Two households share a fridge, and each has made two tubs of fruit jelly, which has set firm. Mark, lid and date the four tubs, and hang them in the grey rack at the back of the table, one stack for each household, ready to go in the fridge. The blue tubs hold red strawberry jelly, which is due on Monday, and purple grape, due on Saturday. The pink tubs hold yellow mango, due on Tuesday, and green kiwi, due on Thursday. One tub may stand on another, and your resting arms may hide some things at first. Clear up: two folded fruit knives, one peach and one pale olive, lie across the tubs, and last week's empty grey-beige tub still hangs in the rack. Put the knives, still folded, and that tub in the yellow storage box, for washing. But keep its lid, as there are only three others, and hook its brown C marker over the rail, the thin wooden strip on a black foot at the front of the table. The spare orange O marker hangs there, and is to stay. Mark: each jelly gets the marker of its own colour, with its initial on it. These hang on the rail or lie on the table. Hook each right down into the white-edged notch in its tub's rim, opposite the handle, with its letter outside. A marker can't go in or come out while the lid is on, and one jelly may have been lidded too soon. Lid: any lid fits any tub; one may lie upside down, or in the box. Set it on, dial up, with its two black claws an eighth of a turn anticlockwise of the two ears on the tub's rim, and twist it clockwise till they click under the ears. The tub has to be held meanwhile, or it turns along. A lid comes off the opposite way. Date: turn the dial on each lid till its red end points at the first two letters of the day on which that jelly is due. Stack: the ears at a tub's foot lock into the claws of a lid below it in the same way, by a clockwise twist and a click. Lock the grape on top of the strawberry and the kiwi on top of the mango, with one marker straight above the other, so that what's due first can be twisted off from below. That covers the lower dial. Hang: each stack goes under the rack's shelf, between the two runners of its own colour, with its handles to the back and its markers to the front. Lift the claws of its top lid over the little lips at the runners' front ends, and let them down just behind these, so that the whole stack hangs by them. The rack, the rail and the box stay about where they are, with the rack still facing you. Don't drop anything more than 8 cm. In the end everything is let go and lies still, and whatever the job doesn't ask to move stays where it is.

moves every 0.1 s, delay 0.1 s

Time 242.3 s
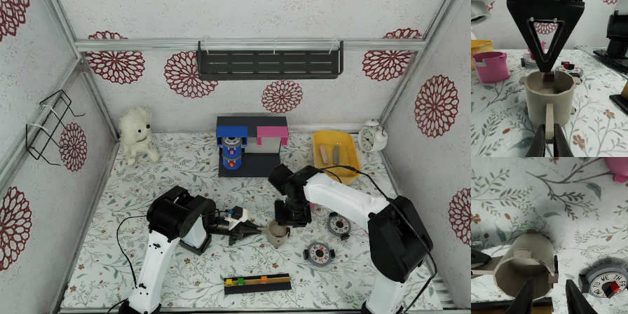C550 R545712345499600501600501494036 L523720347599506492492499400007

R502515497
R502512497
R503512496497501498500
R502510496497501498500
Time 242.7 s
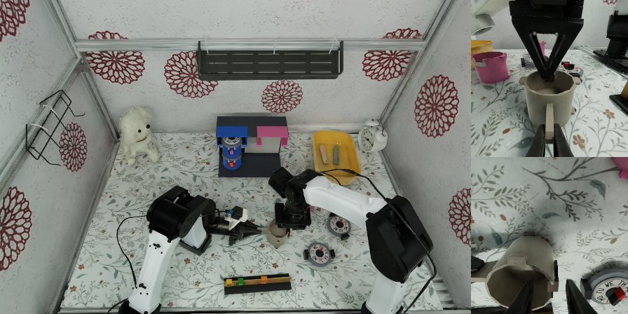C550 R545714345498600502600502493036 L523720347599506492492499400007

R503509496497501498500
R502509496498501498500
R502509497
R502509497
R503508497
R503507497
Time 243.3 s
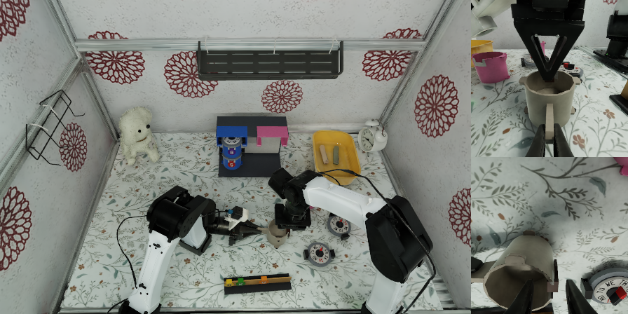C550 R545715345499600501600501493036 L523720347599506492492499400007

R502505498
R501503500
hold
hold
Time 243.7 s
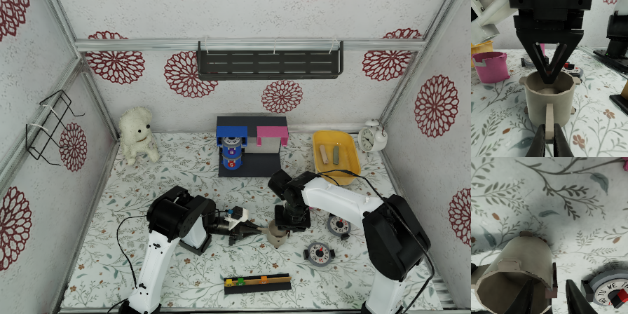C550 R545717345500600500600500492036 L523720347599506492492499400007

hold
hold
R500499500500499500464
R500499500500499500464
R500499500500500500485
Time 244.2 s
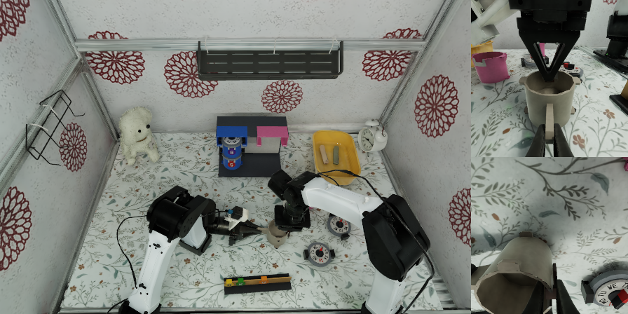C550 R545717345500600500600500492013 L522720347600506492492499400007

R499499500500500501490
R499499500500499501490
R499499500500499501490
R502479496499499500490
R504458492499498500490
R502444491499487500490
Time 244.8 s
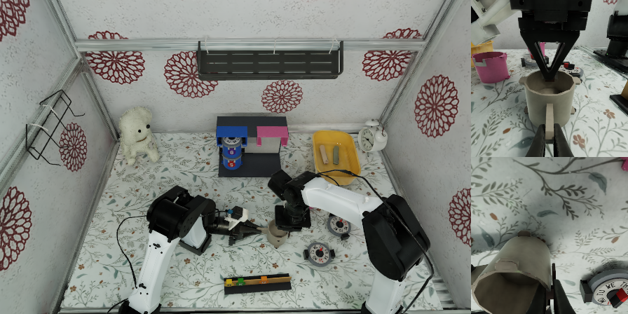C550 R545716344501600500600499492010 L522720347600506492492499400007

R501437489501476501490
R495445479502460501490
R491455469502449501490
R490471459500442499490
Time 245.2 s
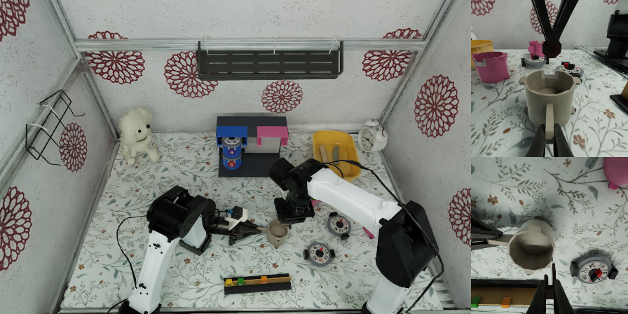C550 R543701343499600502599501515010 L522720347600506492492499400007

R491479457500439499490
R491485457501438499490
R492489457501438499490
R490492459503438500490
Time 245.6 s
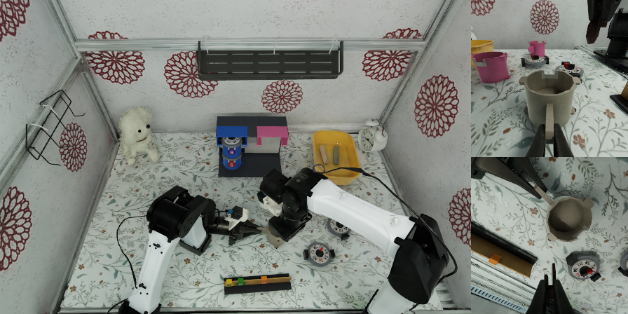C550 R538696331499600501573500568011 L522720347600506492492499400007

R487494463504438502490
R487505466504442502490
R487515470503446501490
R492523479502460501490
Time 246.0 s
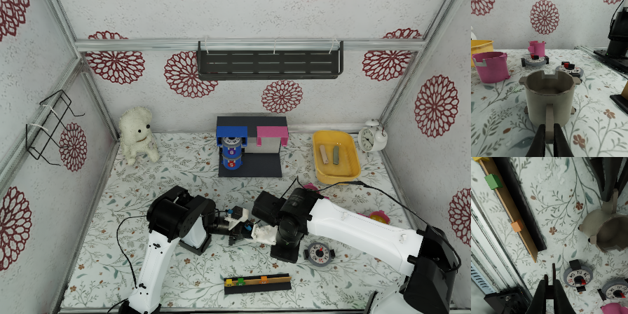C550 R534697318499600501522499598011 L522720347600506492492499400007

R496525487501471501490
R501518494501485501490
R502512495501494501490
R500504497
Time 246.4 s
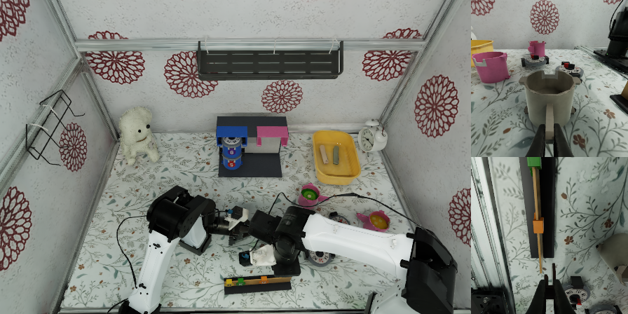C550 R534706312501600500495500600011 L522720347600506492492499400007

hold
R500497501
R500496501
R501496500
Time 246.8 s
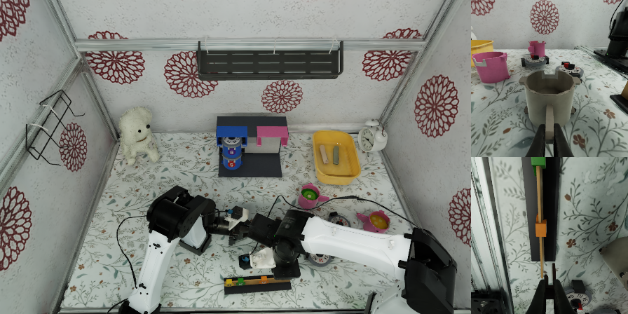C550 R533707312501600500493500600011 L522720347600506492492499400007

R501496500
R501498500
hold
hold
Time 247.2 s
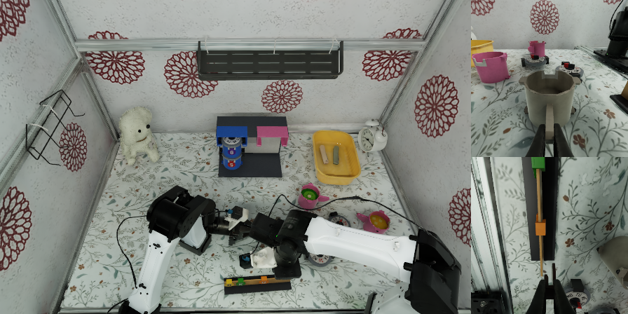C550 R533706312499600501493499600011 L522720347600506492492499400007

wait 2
R498506496
R496512492500500501490
R499515491
R501514492499501500490
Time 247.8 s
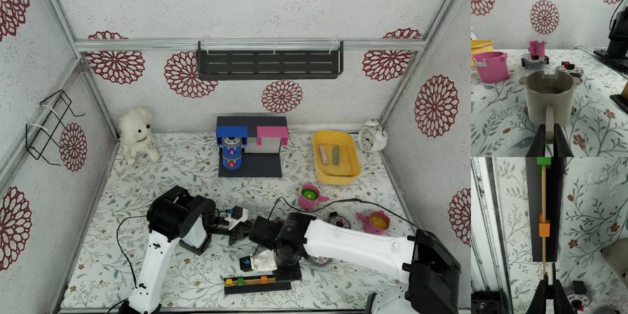C550 R534709310500600501492499600011 L522720347600506492492499400007

R499506497
R496501500501502502490
R495499500501502502490
R496499499
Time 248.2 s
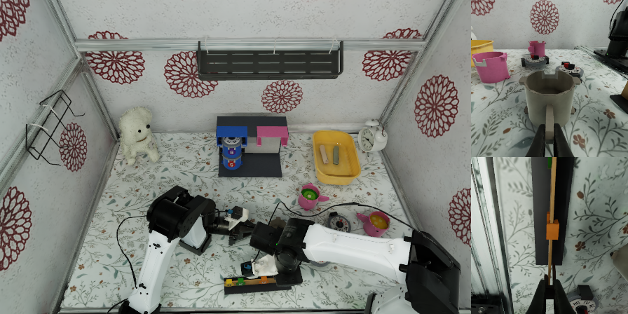C550 R535711309501600500491500600011 L522720347600506492492499400007

R497499499
R498499500
hold
hold
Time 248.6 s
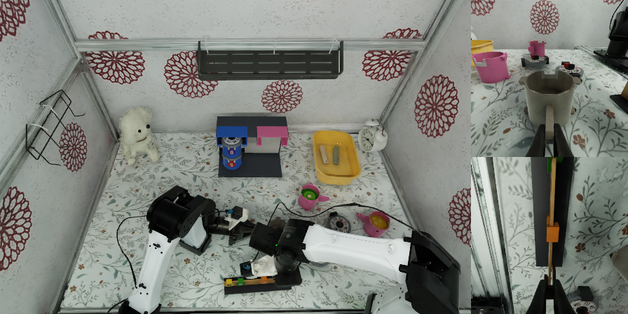C550 R534711309500600501492499600011 L522720347600506492492499400007

hold
hold
hold
R498503500500501501490
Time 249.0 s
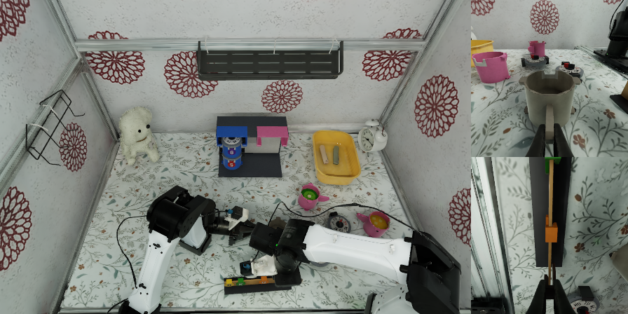C550 R534711309500600501493499600011 L522720347600506492492499400007

R496506501
R496510500500501501490
R497512500
R499516499
R499517500
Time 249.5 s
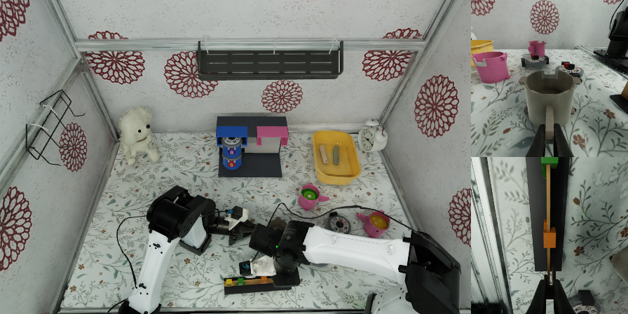C550 R533713309498600502494498600011 L522720347600506492492499400007

R501517499
R502516498498500498490
R502514498498500497490
R501510499
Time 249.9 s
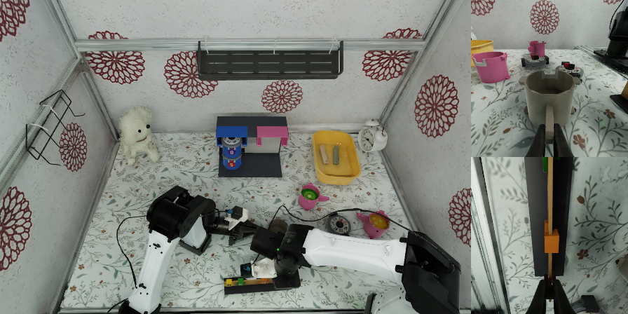C550 R534716309498600502494498600011 L522720347600506492492499400007

R501508499
R501507499
R501507499
R501507499
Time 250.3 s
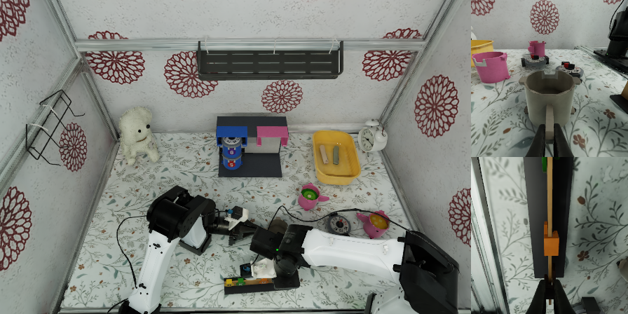C550 R534717309498600502494498600011 L522720347600506492492499400007

R501506499
R501503499
hold
hold
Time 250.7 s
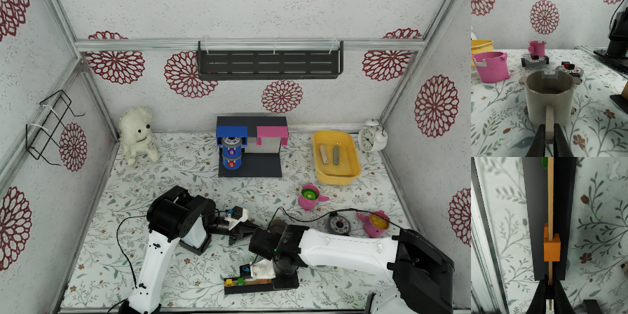C550 R534718309500600501494499600011 L522720347600506492492499400007

hold
R500500499500500500518 L500500500500500500536
R500500499500500500518 L500500500500500500536
R500501499500500500515 L500500500500500501525
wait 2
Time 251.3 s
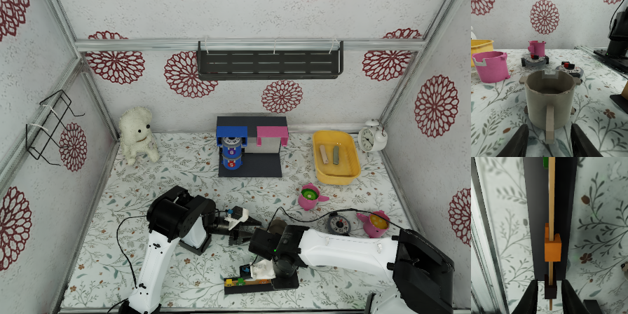C550 R534718309500600501494499600027 L522720347599507492492499400041

hold
L500497500
L500497500
R502480501499503502500 L482494500501501499500
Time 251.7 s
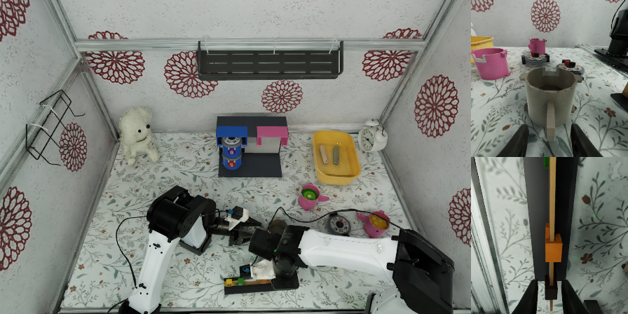C550 R534718309500600501494499600027 L522721347599508493493498400041

R505460503499506503500 L464491500500502499500
R504447515500516511520 L455480495498502500500
R500439528503526520520 L457469490497503500500
R507449545506536526540 L468458479500504499500
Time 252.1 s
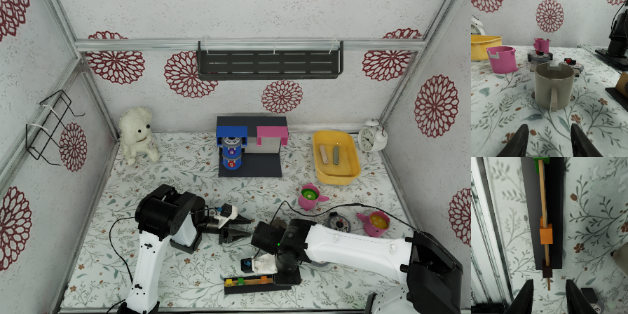C550 R534710311495600501503499600041 L512718349600508496497497400041

R512461555507542529532 L474455473503505498500
R514470563511545530535 L487476472502504498500
R513475566515545530519 L498495478501503499500
R505484561517539526509 L506510485497503500500
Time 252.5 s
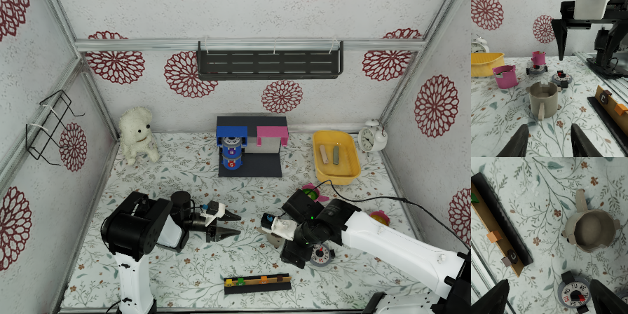C550 R541699327474595516546497589090 L505704343600506496496503400041

R499489559518535523500 L509512489495502501500
R490506542512524515500 L507510494496501501500
R486519528507516509500 L503508497496500500500
R488520518503509504500 L500506499497500500500
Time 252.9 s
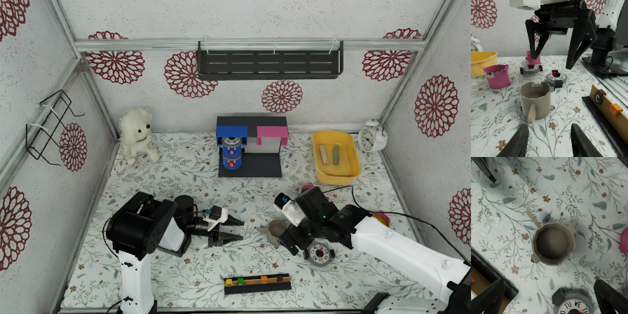C550 R543702338467588533571500570094 L507706340600507493493502400041

R493516513502505502500 L499506499497500500500
R495502512504503502500 L499504499
R496495512505503503500 L500504498
R497493511505502502500 L500504498
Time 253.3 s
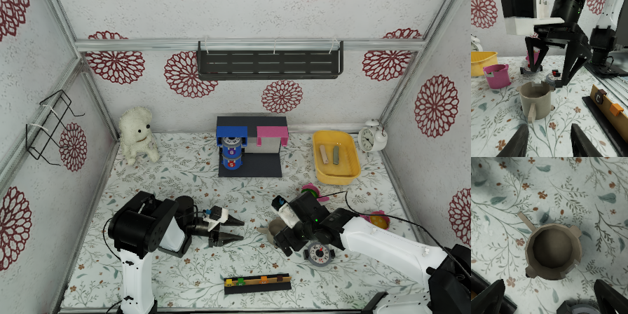C550 R541709339468589533575502567094 L508706340600506493493501400041

R497494510505502502500 L500504498
R498495509505501501500 L499502499
R498495509504501501500
R499496507504501501500
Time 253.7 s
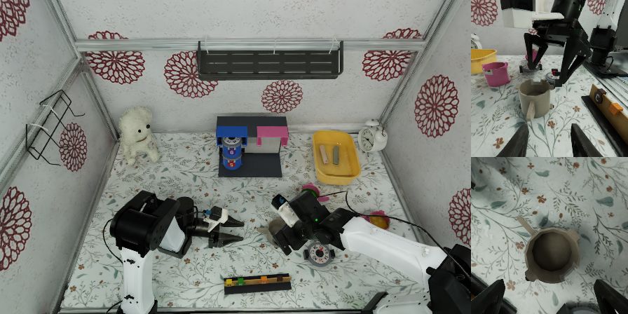C550 R541709340467588534575502566094 L508707340600506493493500400041

R499497505
R500497504
R500498502
hold
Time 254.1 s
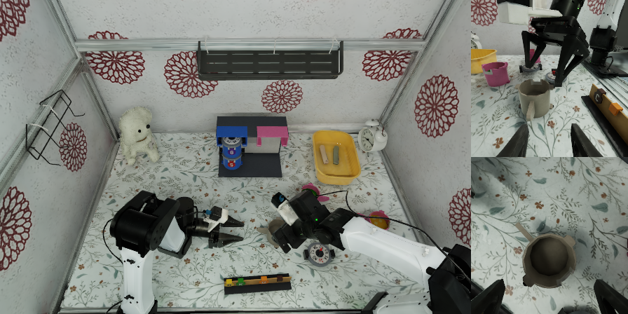C550 R540708342467587537575501566094 L508707340600506493493499400041

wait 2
R495504506501501501500
R489509512502502502500
R488516514502502502500
R488520512
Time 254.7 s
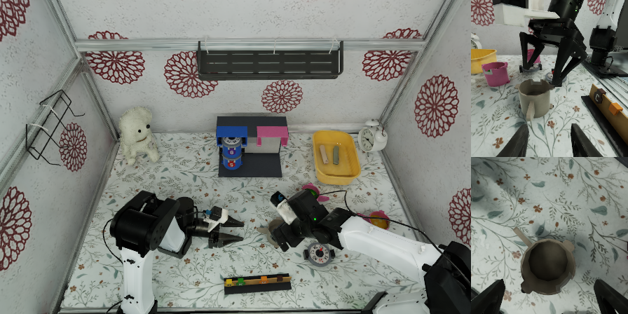C550 R539709344467586538576501565094 L507707340600506493493499400041

R490518508501500501500
R491516507
R494514504499500500500
R496513502
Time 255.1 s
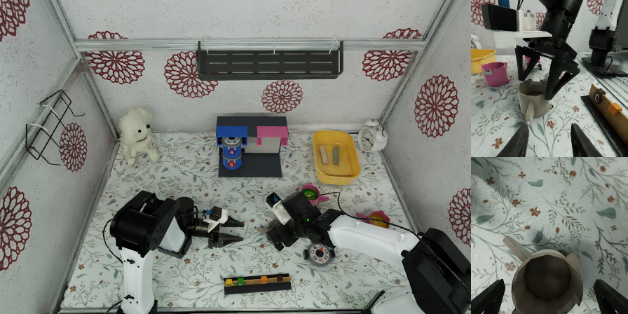C550 R537715346467586538577501564094 L507707339600506493493499400041

R497509500
R498505499
R498503499
R499503498
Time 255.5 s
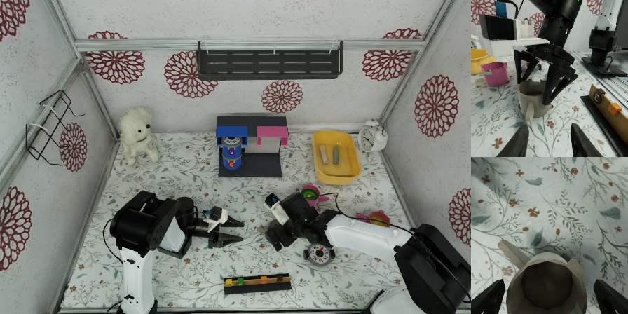C550 R537717347467586538577501564094 L507707339600506493493499400041

R499503498
R499503498
R499503498
R499503498
R500502498
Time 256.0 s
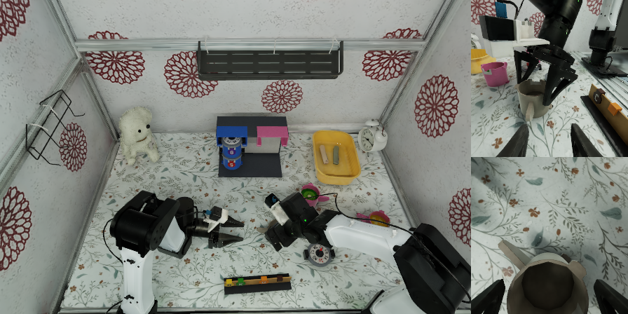C550 R536718347467587538577501564094 L507707339600506493493499400041

hold
hold
hold
hold
R499499500500500500460
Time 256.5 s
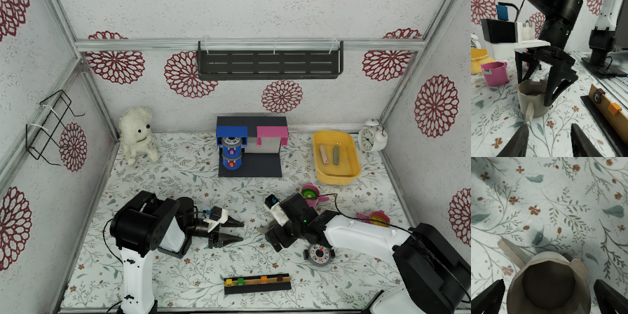C550 R537718346468587538577501564094 L507707339600506493493499400041

R499499500500500500460
R499499500500500500460
R500499501500500500460
R500499501500500500460
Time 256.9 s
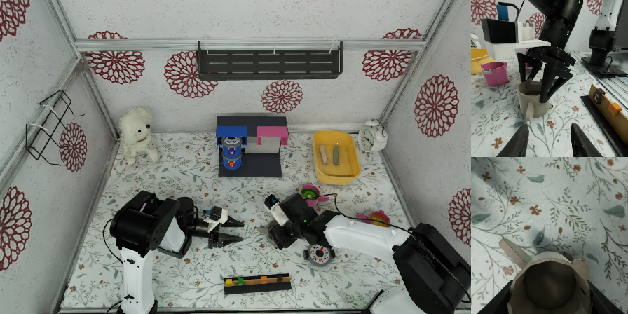C550 R536718346467587537577501564067 L507707339600506493493499400041

R500499501500500500460
R508485498498501498490
R517471495496503497490
R527453505496505498490
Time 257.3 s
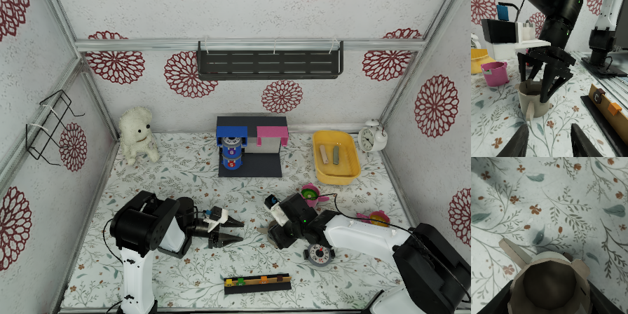C550 R537718346469588536577501564067 L507707339600506493493499400041

R533440517498506500490
R543444535499508500490
R549457541497508499490
R554467544496508499490
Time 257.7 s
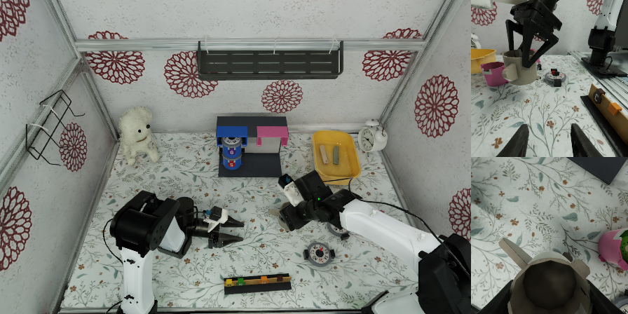C550 R547701356472587540584501554068 L507707339600506493493499400041

R555473546496508499490
R555476547496507499490
R554476548498507500490
R555479550499508500490
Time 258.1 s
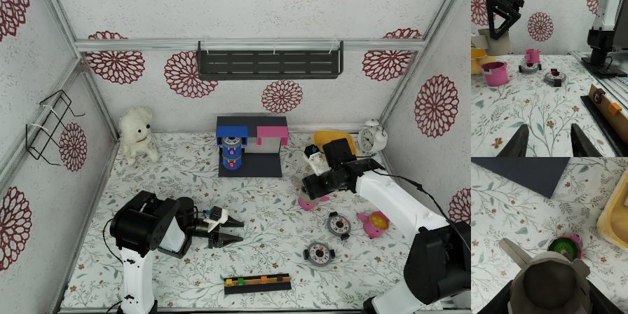C550 R566692374480588543591501540068 L507707339600506493493499400041

R555483551499508501490
R555489553499508501490
R556493556500508501490
R548502555502508500490
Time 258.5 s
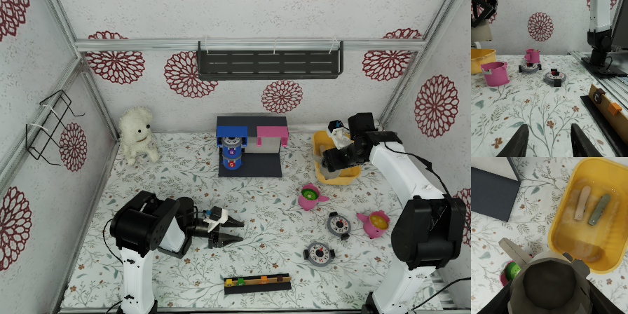C550 R585687394486588546596501527068 L507707339600506493493499400041

R541508555504508500490
R524524539504505500490
R514534527504504500490
R507542513503502500490
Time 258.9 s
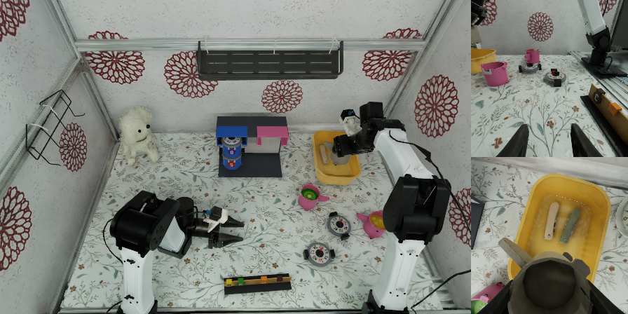C550 R597693410491587549598500519068 L507707339600506493493499400041

R505546508503502500490
R504545506502501500490
R503541505
R503529506502501500490
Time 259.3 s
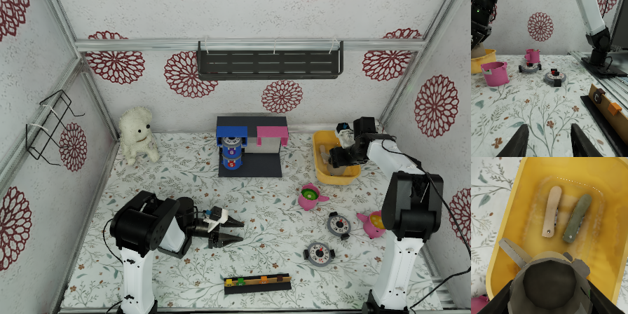C550 R597708409491588547598501518068 L507707339600506493493499400041

R503521505
R504511507503501500490
R504507506
R504505505
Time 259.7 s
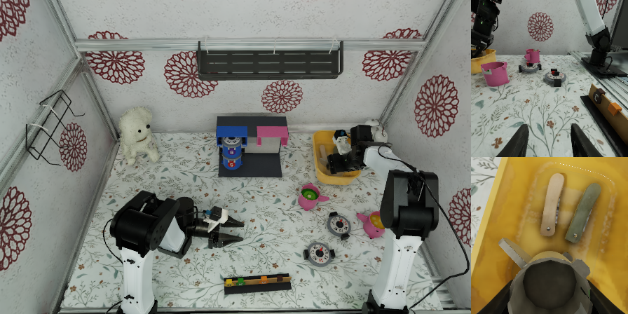C550 R598715409491588547598501517068 L507707339600506493493499400041

R503504504
R503504502
R503505502
R503505501
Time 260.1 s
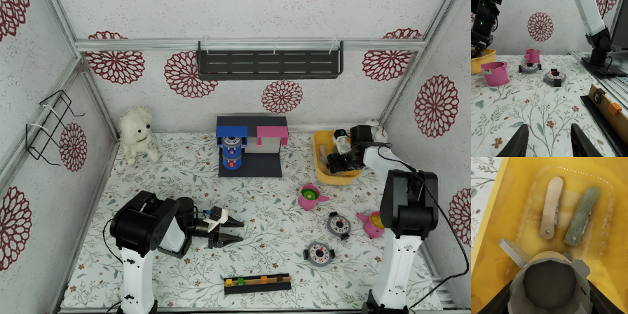C550 R598715410491587548598501517068 L507707339600506493493499400041

R502504501
R502503500
hold
hold
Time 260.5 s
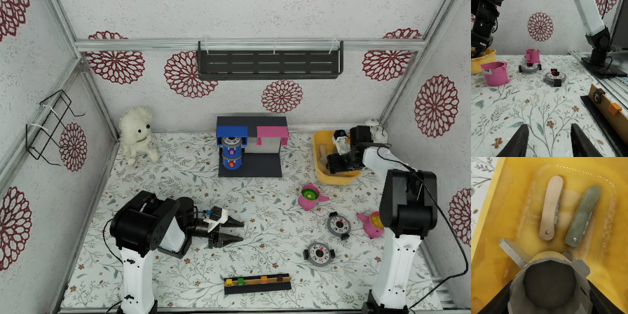C550 R598716410491587548598501517068 L507707339600506493493499400041

hold
hold
hold
hold
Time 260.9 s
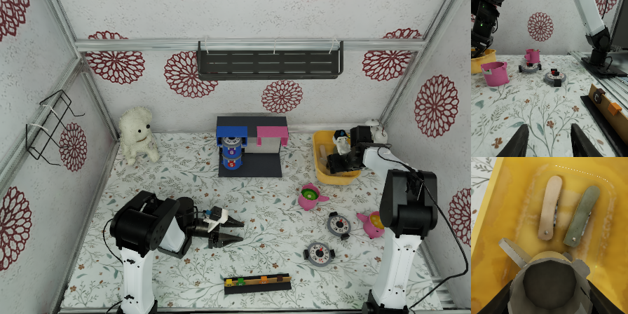C550 R598716410491587548599501517068 L507707339600506493493499400041

hold
hold
R499500500500500500517
R499500500500500500517
R500500500500500500515
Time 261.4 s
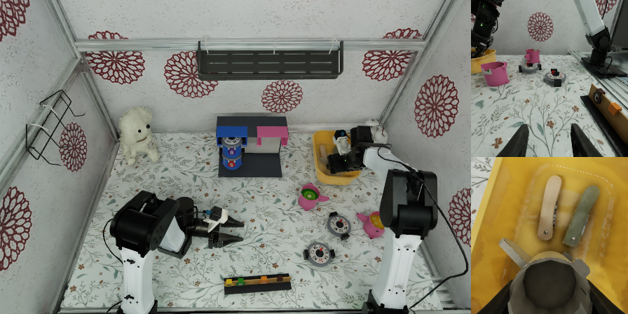C550 R598716410491587549599501517075 L507707339600506493493499400041

hold
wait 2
R498484489499497500500
R497468479499495501500
R493458468497489501500
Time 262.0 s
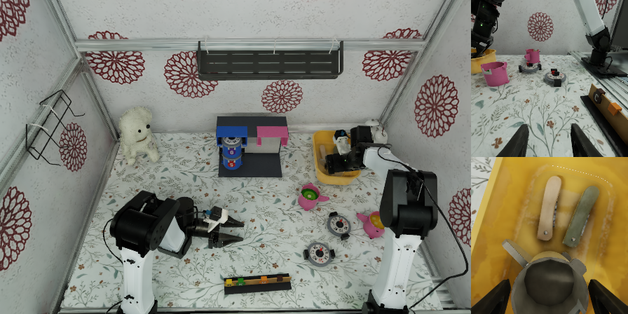C550 R598716410491587548599501517083 L507707339600506493493499400041

R489447462498483501500
R470448453498470500494
R453458441497460499494
R440473429494453498488
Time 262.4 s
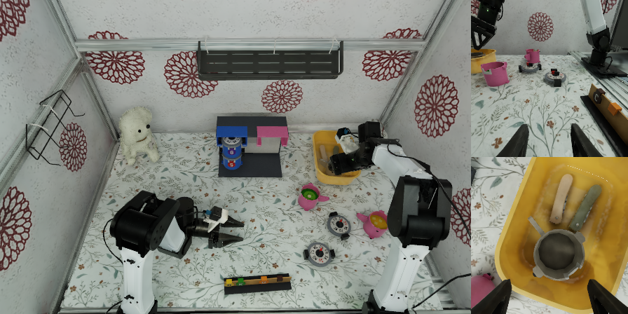C550 R596704401485588544595501531079 L507707339600506493493499400041

R433481423493448496491
R431484423493447496486
R435485423495447495491
R439486424496450494487
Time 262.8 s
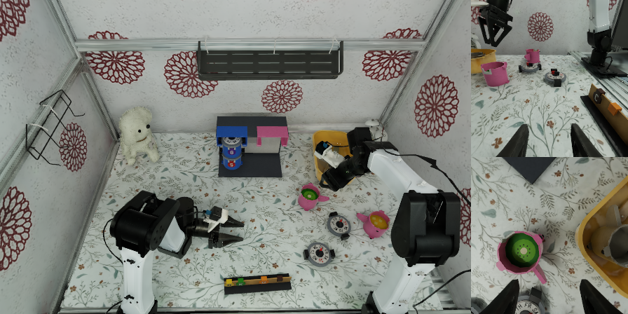C550 R578700381472592528571500570063 L507707339600506493493499400041

R442488424497452493491
R443488425498455493487
R445490427498457493492
R447491428499462493488
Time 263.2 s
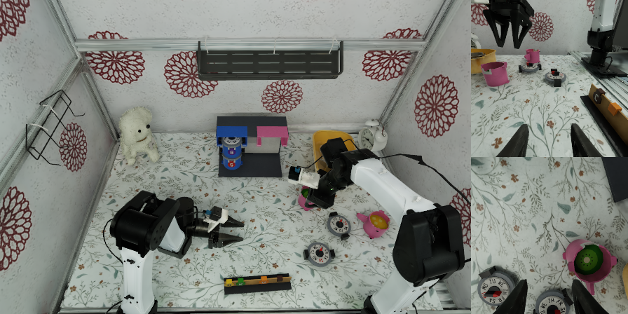C550 R558698361469594511531499595047 L507707339600506493493499400041

R449492430500466494492
R449493432500476496494
R448492436501483498500
R448492437501493500500
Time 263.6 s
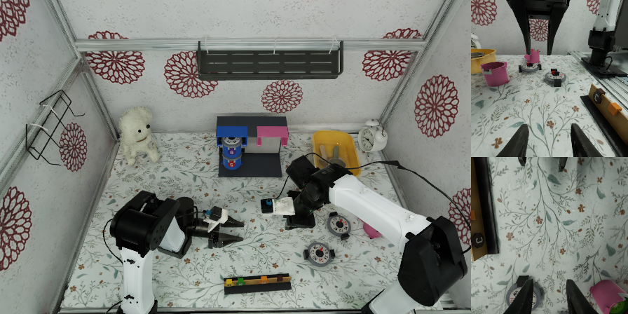C550 R538697340471596501495497600036 L507707339600506493493499400041

R448493438
R446499441499505501500
R444504445499507501500
R451512455498508501500
